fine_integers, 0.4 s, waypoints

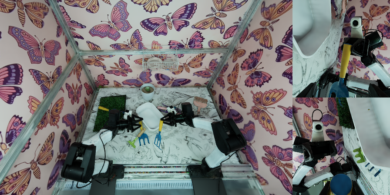R 291 -53 146, 0 97 -23, -13 -23 -96, 24. L 265 101 167, 23 -94 -26, 19 -22 96, 66. Camera -121 56 905, 63 1 -77, -1 -100 -1
29089,-5338,14614,-18055,1113,943,2422,26516,10060,16724,18006,3451,762,6560

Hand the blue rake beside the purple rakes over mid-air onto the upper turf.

28530,-3950,17777,-16680,375,-112,0,24582,5371,18197,16457,989,176,6564
